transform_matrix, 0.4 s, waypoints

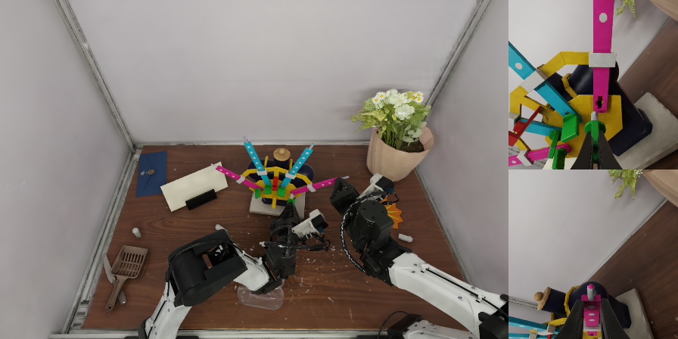R 367 -183 237, 99 8 -14, -7 -59 -80, 17. L 349 -50 149, 99 -16 3, -7 -59 -80, 6. Camera -126 46 885, 65 1 -76, 0 -100 -2
right matrix: 0.148 -0.071 0.987 0.367 -0.802 -0.593 0.077 -0.183 0.579 -0.802 -0.144 0.237; gripper: 0.017
left matrix: -0.146 -0.070 0.987 0.349 -0.789 -0.593 -0.159 -0.050 0.597 -0.802 0.032 0.149; gripper: 0.006

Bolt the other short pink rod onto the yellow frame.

right matrix: 0.141 -0.076 0.987 0.369 -0.808 -0.585 0.070 -0.174 0.572 -0.807 -0.143 0.229; gripper: 0.000
left matrix: -0.154 -0.077 0.985 0.352 -0.793 -0.585 -0.169 -0.052 0.589 -0.808 0.029 0.143; gripper: 0.000
